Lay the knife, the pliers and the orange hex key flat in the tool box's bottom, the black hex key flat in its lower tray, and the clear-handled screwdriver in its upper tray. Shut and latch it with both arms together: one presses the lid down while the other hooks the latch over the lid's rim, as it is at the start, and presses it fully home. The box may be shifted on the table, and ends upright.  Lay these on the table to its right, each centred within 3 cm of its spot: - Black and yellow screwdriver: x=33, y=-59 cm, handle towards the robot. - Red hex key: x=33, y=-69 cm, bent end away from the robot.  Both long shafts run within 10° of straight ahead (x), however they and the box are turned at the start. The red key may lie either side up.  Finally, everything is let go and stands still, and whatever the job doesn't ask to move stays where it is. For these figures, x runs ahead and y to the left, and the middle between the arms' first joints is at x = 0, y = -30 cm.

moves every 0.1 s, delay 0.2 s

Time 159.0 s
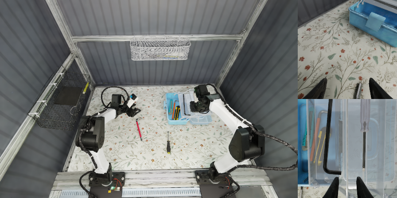C551 R575685377502591541600498499025 L479696389570554547559494419065

R498482504508500501500 L537508501500519496500
R498485503506500501500 L539510499499520496500
R499492502504500500500 L540511498498522496500
R500498501 L535511498498519496500
L537512496497520496500
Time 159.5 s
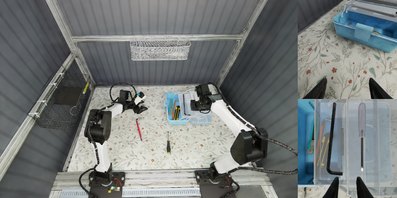C551 R574681378501588548600499499025 L493696394580550534540497408065

L535513493496519497500
L534512496497519497500
L524513491496515497500
L519514488495513498505
L517514489494512498505
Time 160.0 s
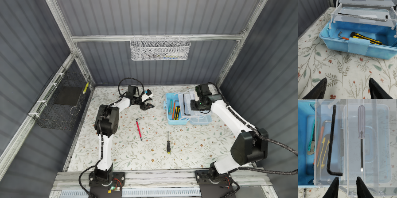C551 R574680378501587548600499499025 L506696399587546519521501402065

L518512492495512498500
L518513490495511498500
L515514488494510498500
L513514488493509498500
L513513489494508498500
